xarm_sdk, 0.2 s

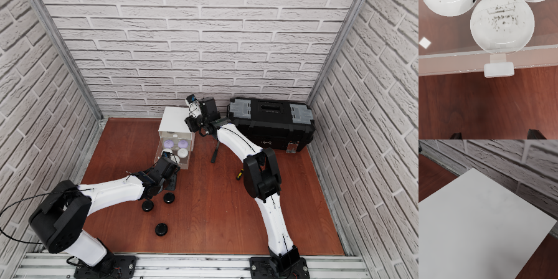R 567 31 190, 65 55 -52, 64 -77 -1, 44. L 328 125 67, 60 -3 -80, -10 -99 -4, 47. Camera -116 -48 884, 63 -1 -78, 1 -100 1
right.set_servo_cartesian([567.5, 30.6, 189.5, -178.4, -58.5, 38.1])
right.set_gripper_position(430)
left.set_servo_cartesian([327.6, 124.8, 67.0, -177.3, -36.9, -7.5])
left.set_gripper_position(451)

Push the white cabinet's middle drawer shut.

right.set_servo_cartesian([579.9, 42.9, 193.3, -179.0, -59.6, 42.9])
right.set_gripper_position(422)
left.set_servo_cartesian([344.3, 118.1, 88.7, -180.8, -46.8, -3.1])
left.set_gripper_position(437)
